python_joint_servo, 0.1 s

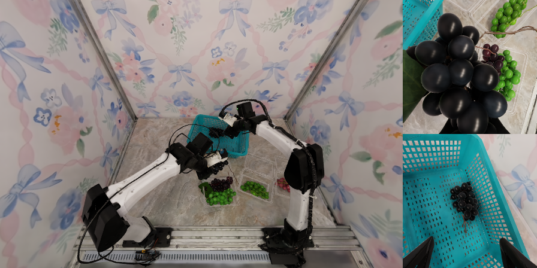R joints 21 120 104 -34 -9 -37, 514 -84 161, 54 37 -76, 78 -55 29, 79. L joints -42 85 74 -51 13 25, 241 32 180, 17 -47 -87, -94 -33 -1, 26. Camera -49 74 797, 63 0 -78, 0 -100 0
right.servo_j([0.361, 2.086, 1.822, -0.600, -0.157, -0.640])
right.gripper.move(0.079)
left.servo_j([-0.740, 1.492, 1.288, -0.885, 0.218, 0.432])
left.gripper.move(0.026)

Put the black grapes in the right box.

right.servo_j([0.342, 2.159, 1.909, -0.601, -0.250, -0.711])
left.servo_j([-0.740, 1.492, 1.288, -0.885, 0.217, 0.432])
left.gripper.move(0.015)
